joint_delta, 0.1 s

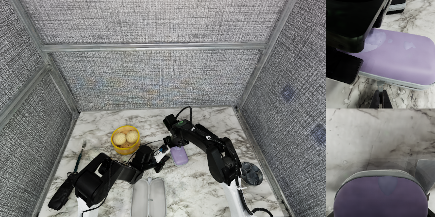R joints 28 131 106 -52 5 14, 438 -81 29, 23 2 -97, 23 -97 3, 83. L joints -35 119 49 41 23 13, 360 -29 27, 43 -79 -44, -88 -47 -1, 4. Camera -64 19 864, 69 -4 -72, -5 -100 1

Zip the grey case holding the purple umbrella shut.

R499503486523479494459 L510519509507506493496
